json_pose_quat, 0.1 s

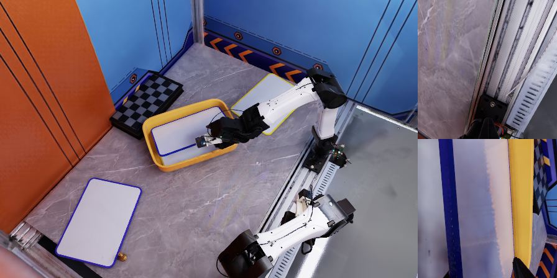R 372 -86 112, 75 -13 -65, 55 -42 72, 43. L -23 127 154, 41 -4 -91, -88 -27 -38, 0. Camera -39 547 1175, 31 -47 -83, -84 -54 -1
{"right": {"position": [0.372, -0.086, 0.112], "rotation": [0.272, 0.781, 0.462, 0.319], "gripper": 0.043}, "left": {"position": [-0.023, 0.127, 0.154], "rotation": [0.110, -0.777, 0.594, -0.179], "gripper": 0.000}}

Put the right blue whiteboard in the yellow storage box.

{"right": {"position": [0.355, -0.076, 0.095], "rotation": [0.156, 0.826, 0.472, 0.266], "gripper": 0.044}, "left": {"position": [-0.023, 0.127, 0.153]}}
